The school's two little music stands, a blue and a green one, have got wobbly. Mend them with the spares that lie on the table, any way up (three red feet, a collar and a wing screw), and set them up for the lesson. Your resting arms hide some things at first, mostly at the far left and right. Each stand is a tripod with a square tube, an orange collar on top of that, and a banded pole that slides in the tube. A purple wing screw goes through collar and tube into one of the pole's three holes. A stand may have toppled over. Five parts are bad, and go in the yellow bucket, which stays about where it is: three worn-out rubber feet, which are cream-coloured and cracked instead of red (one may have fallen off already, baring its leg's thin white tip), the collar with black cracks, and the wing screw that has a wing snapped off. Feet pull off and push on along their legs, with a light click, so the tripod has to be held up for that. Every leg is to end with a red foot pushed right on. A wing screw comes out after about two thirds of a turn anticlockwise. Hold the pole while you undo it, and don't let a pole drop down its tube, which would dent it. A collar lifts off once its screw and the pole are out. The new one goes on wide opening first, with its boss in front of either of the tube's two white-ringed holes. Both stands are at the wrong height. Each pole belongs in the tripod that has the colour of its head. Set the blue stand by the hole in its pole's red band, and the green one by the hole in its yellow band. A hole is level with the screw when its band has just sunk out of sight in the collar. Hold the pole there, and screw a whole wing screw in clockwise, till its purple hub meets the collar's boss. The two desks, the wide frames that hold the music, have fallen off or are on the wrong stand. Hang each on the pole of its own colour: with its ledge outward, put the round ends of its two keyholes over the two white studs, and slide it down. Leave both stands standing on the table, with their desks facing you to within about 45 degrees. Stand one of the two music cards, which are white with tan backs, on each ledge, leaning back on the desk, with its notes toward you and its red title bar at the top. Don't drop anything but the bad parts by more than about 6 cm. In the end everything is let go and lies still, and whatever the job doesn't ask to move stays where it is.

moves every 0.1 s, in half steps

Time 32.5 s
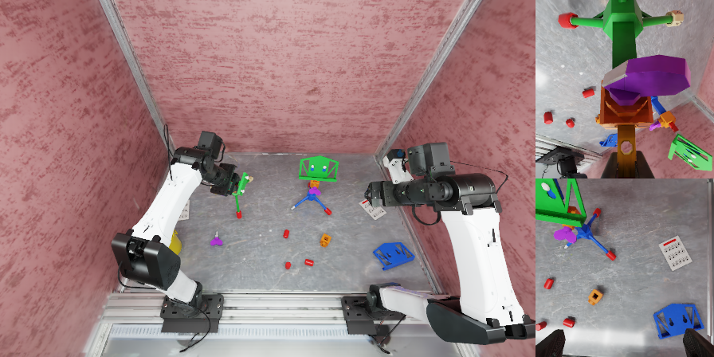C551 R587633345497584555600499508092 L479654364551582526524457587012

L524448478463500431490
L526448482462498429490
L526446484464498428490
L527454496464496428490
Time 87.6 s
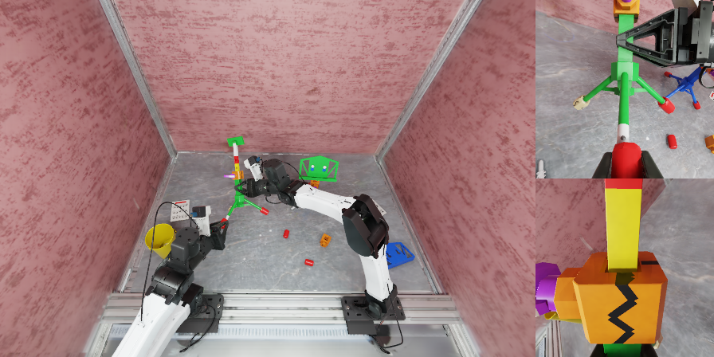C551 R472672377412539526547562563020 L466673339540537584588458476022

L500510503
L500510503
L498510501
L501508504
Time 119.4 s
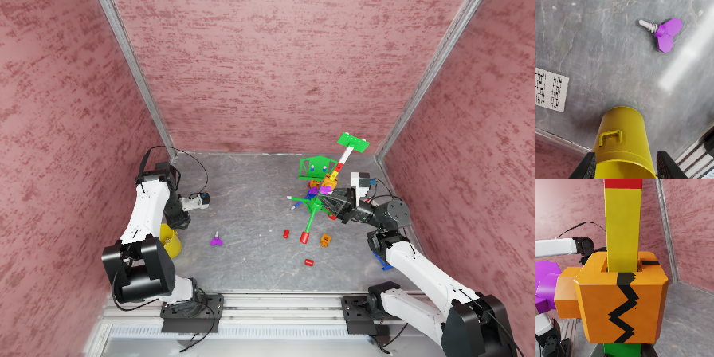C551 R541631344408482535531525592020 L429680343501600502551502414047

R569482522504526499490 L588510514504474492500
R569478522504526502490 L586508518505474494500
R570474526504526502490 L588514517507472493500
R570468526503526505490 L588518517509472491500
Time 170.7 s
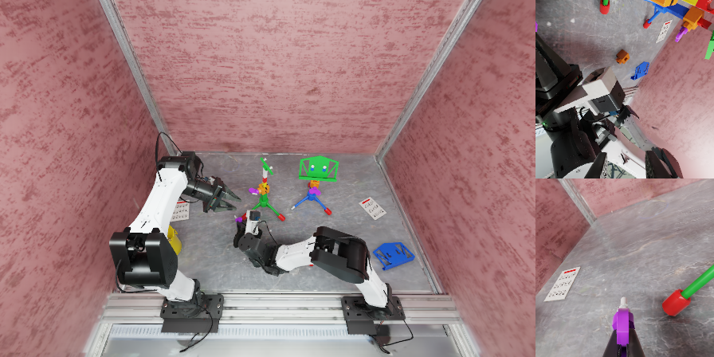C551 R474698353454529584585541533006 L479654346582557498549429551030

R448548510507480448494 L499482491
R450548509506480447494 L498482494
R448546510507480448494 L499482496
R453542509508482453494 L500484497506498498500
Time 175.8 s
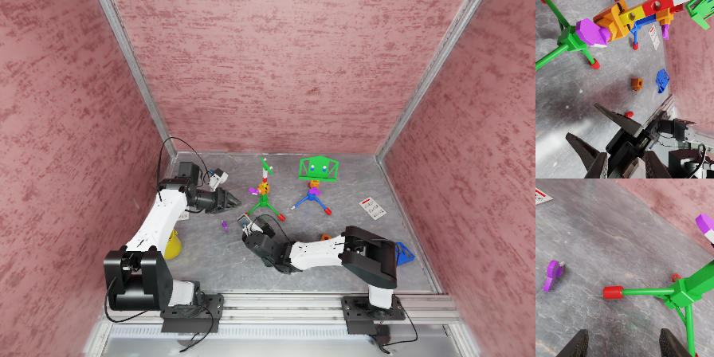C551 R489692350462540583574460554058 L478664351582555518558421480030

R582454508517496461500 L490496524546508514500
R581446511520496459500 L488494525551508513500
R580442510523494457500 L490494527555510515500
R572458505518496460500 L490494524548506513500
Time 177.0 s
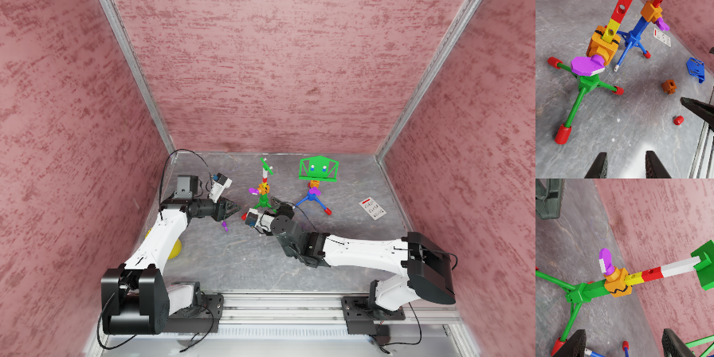C551 R504662353465527590533414539060 L477670354579550535558456431030

R520390508535488456500 L487480534569508522500
R519394506537488455500 L488480531569508522500
R513394505536486457500 L489476532569508522500
R510394503537482459500 L490474534569508522500
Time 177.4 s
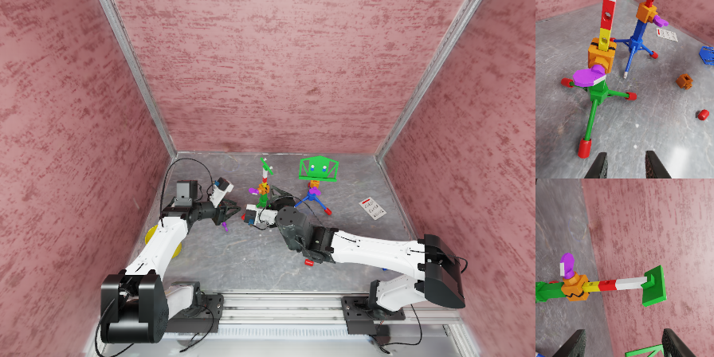C551 R504648355463518591514404525060 L476671355578546541555479419030

R507404507538474463500 L490472539571508521500
R505414511540466470500 L492472540571508521500
R505438514534464479500 L493472546571510521500
R503458510530464486500 L496470549571510521500
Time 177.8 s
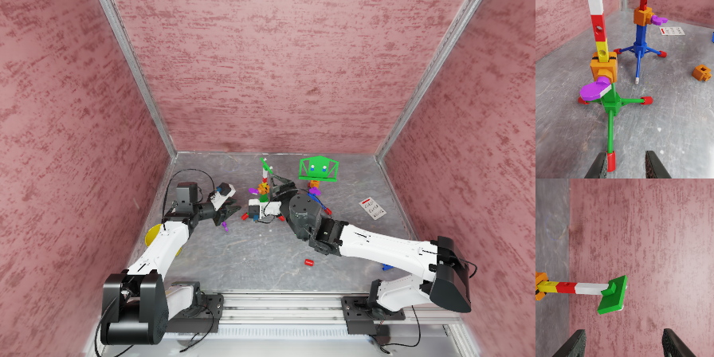C551 R505638359454510588499401511060 L476672358578541547550504413030

R502480503524466488500 L498472553568512520500
R500490500522466489500 L500478552567512519500
R511502512523464491500 L502478548567512519500
R521514527523462491500 L504478544567514519500
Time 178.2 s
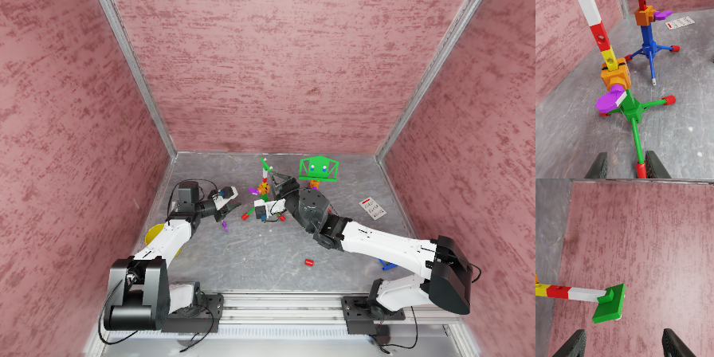C551 R507640364443508582491400503060 L476674364578536551543529414030

R530524535522464489500 L506474540567514519500
R523524533520466491500 L507472537566514517500
R505516511517470493500 L505470528552510512500
R493512493511476495500 L506470525554510514500
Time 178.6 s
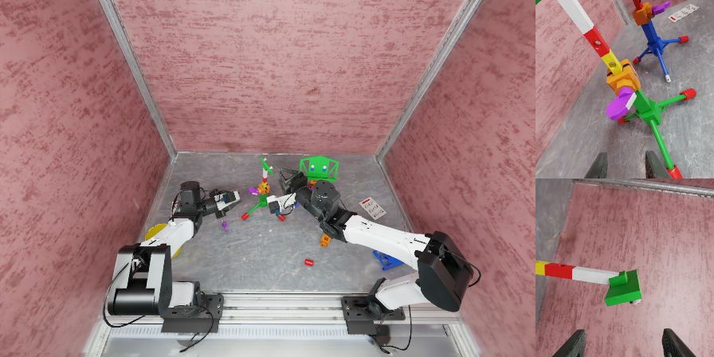C551 R512644372435505576488401496060 L477674368579530553534550421030

R490502483508484497500 L506472525556512514500
R493498483506490498500 L507478524560512516500
R498502487505494497500 L509482523560512516500
R500504490503496498500 L509478520563512517500
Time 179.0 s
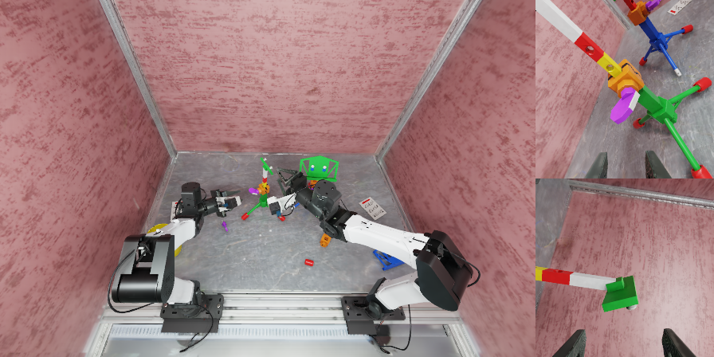C551 R511644371432503573488401493060 L477676370580525554525568431030

R500506490 L511474519566512517500
R501506492 L512474516568512516500
R503502493 L512474514568512516500
R501496494 L512474511567512519500
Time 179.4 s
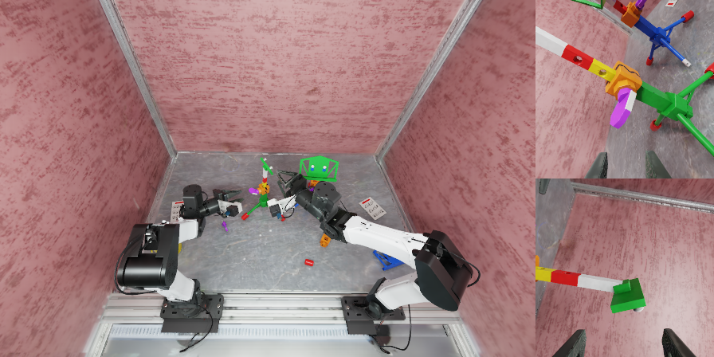C551 R511645370431504572487401493060 L478677372582519554515584448030

R502492496 L511470509567510519500
R502492496 L512472506569510518500
R500492497 L510476503566508517500
R500492497 L510480500566508517500
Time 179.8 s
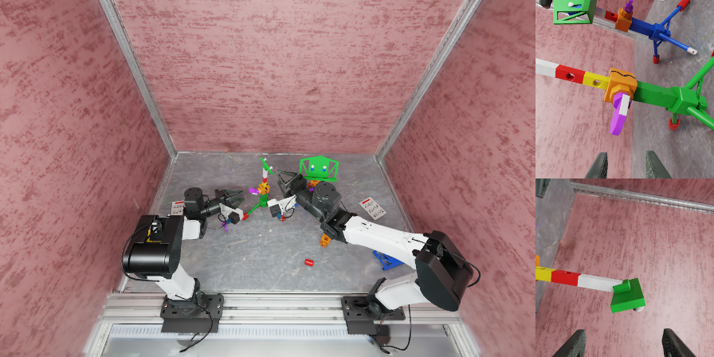C551 R511645370431504572487401493060 L480678372584512553505595470030

R500494497 L512474499566508517500
R500494497 L510476497565508515500
L509480496562506515500
L508480497547504511500
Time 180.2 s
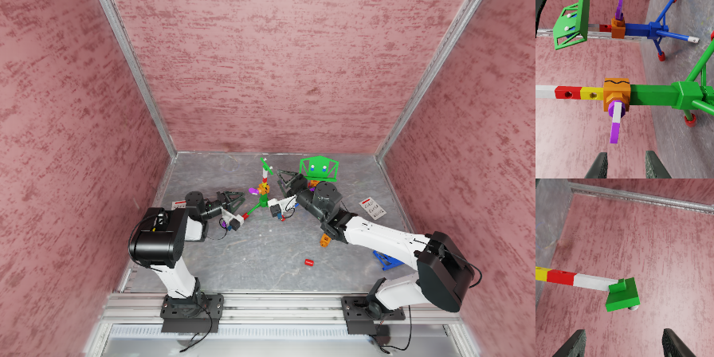C551 R511644370431503572488401492060 L481679371586507551496600493030

L508480497544502510500
L507480495544502510500
L507488495539502510500
L504488499529500506500
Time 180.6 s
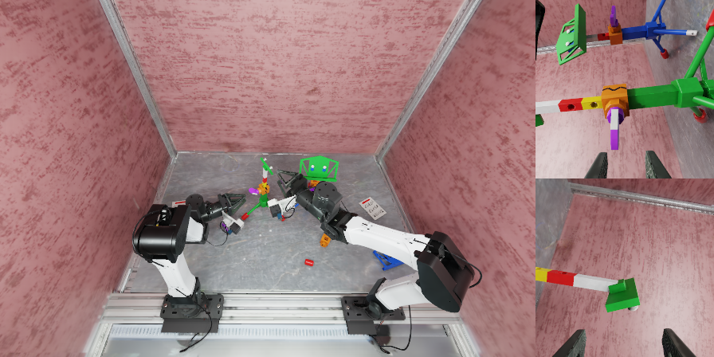C551 R511644370431503572488401492060 L482679370587504550491599508030

L504482502522498504500
L502480503516498501500
L502484503512498499500
L502484503509498499500
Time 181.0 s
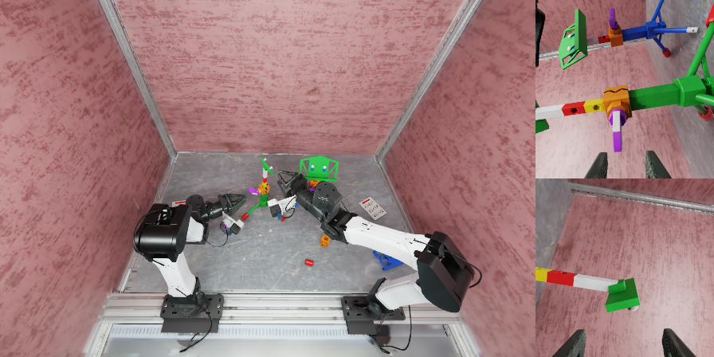C551 R511644370431503572488401492060 L482679370587503549490599513030

L501484504509498499500
L501488504506498498500
L499490506
L498494504
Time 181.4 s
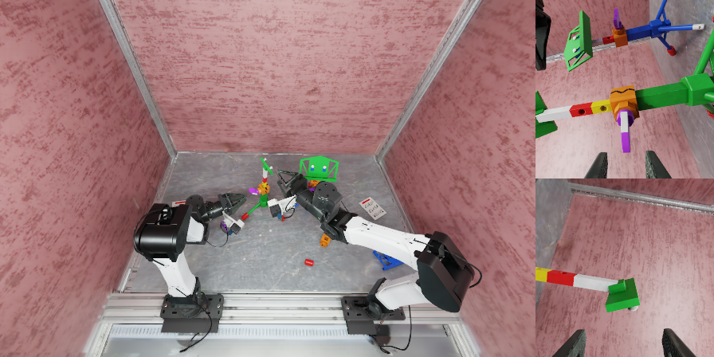C551 R511644370431503572488401492060 L482677370587501549490598517030

L500498503
hold
hold
L498502504
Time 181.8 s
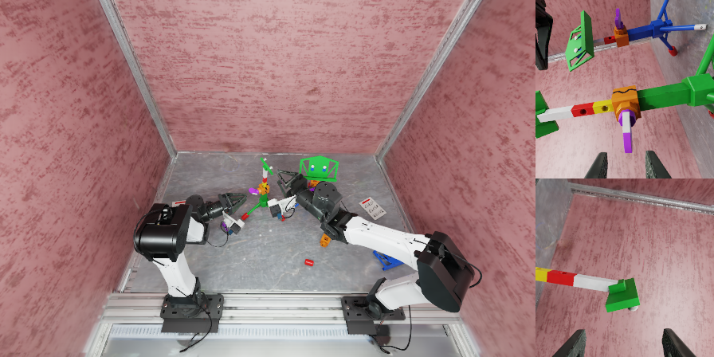C551 R511644370431503572488401492060 L482677370587500549490598517030

L498502504
hold
hold
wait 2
R493502510 L511500509500498500500
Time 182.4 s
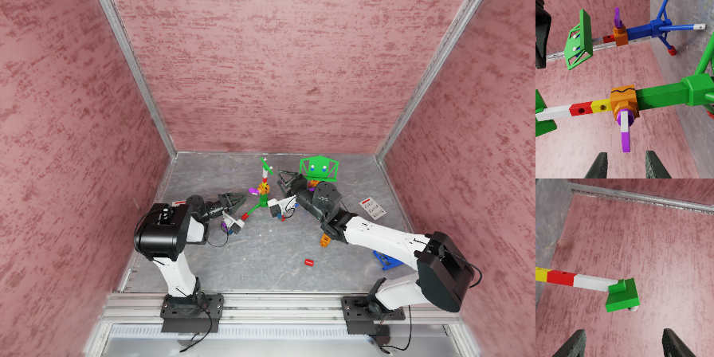C551 R511644370431503572488401492060 L482677370587500549491598516030

R484502519 L522500517497496500500
R475502527 L532500524496498498500
R468500535 L531500527493498497500
R477498526 L521502522493496497500
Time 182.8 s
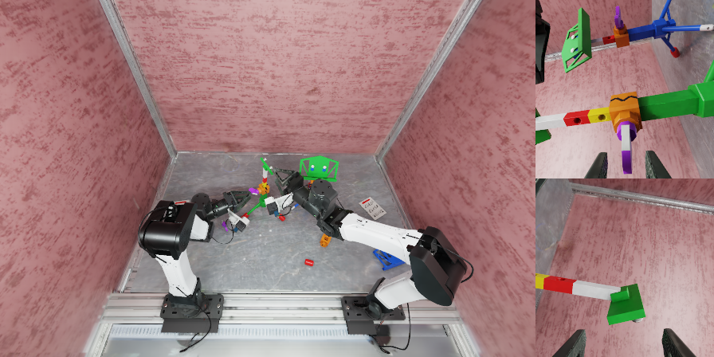C551 R508645372431504572487401493060 L487677373587500549491598515030

R480496524 L517502517493498497500
R481496521 L518502515494498499500
R478496525 L520502515
R482498520 L516500513
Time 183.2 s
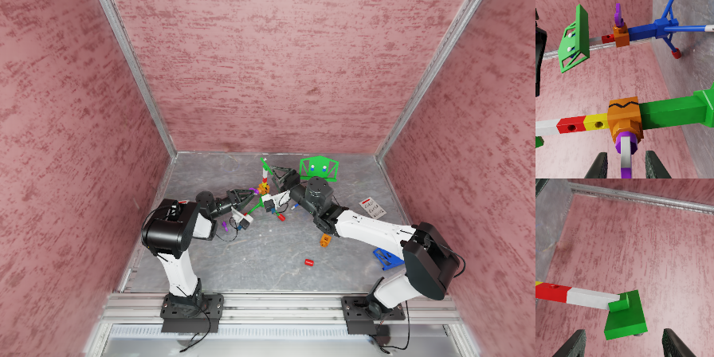C551 R506645375431504572487401493060 L490677374587500550492599514030

R484496519 L509502509
R482496520 L503502508
R481494521 L501502504
R480498524 L502502503
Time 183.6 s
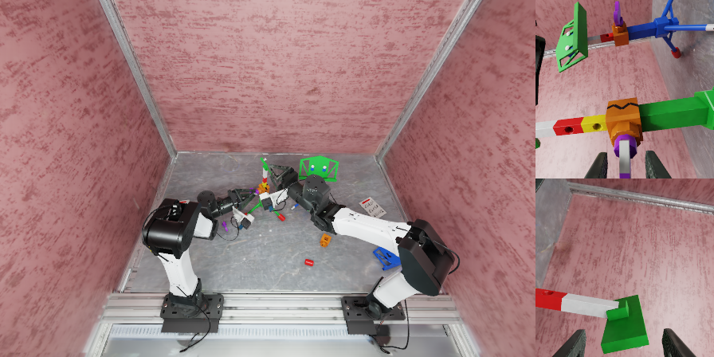C551 R504645376431504572487401493060 L491677375586501550492599513030

R485498518
R488498514
R493498510
R493496510
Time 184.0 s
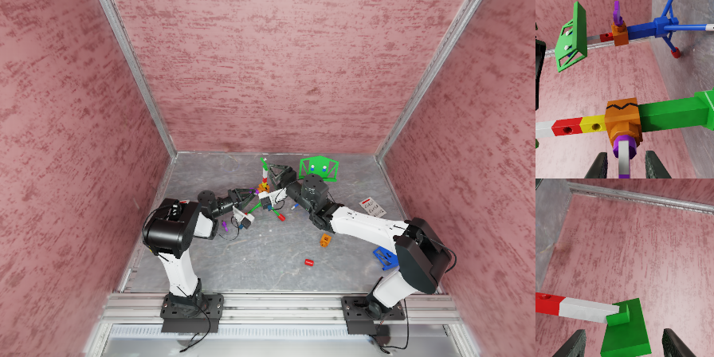C551 R504645377430504572487401493060 L491677375586501550492599512030

R493496510
R493496510
R494498509
R496500505
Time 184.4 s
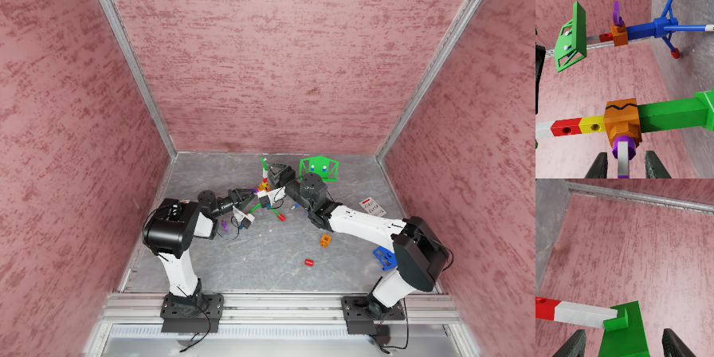C551 R503645378430504572487401493060 L491677375586501550492599512030

hold
hold
hold
hold
R501498502500498500464 L500500500499502498470
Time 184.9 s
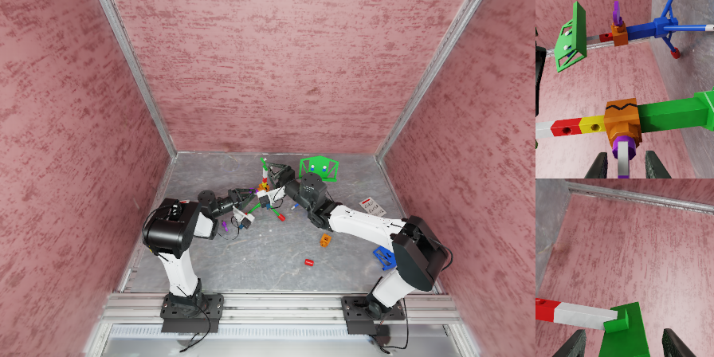C551 R502645378430504572487401492052 L491677375586501550492599512021

R500498500500498500464 L500500500499500498470
R501500502500500500481 L500498500499500498488
R502504499500500500493 L499500498500500500494
R503502500500500500493 L499498498500502500494
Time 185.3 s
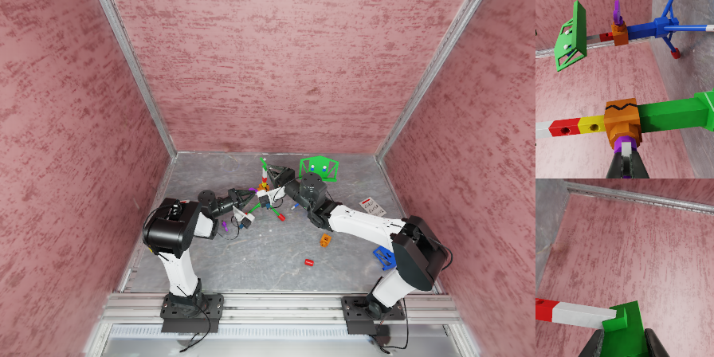C551 R502645378430503572487401492033 L491677376586501550492599511007

R503502500500500500493 L499498498500502500494
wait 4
L502500499463500479494
L500500497426500457494
L499500498394500440494
L497500500378500432494
